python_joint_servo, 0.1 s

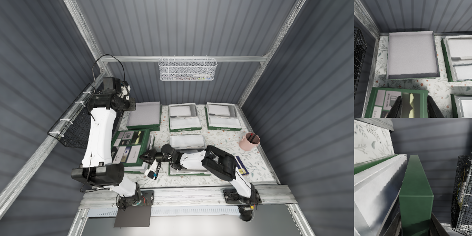R joints 65 131 76 47 -23 -88, 191 277 120, 1 99 -14, 12 14 98, 30. L joints 4 95 116 -68 2 2, 416 331 349, 67 2 -74, 2 -100 0, 29. Camera -46 68 798, 63 0 -78, -1 -100 -1
right.servo_j([1.142, 2.288, 1.322, 0.826, -0.407, -1.534])
right.gripper.move(0.030)
left.servo_j([0.074, 1.663, 2.030, -1.193, 0.035, 0.038])
left.gripper.move(0.029)

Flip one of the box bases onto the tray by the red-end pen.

right.servo_j([1.149, 2.282, 1.310, 0.833, -0.400, -1.534])
right.gripper.move(0.000)
left.gripper.move(0.030)
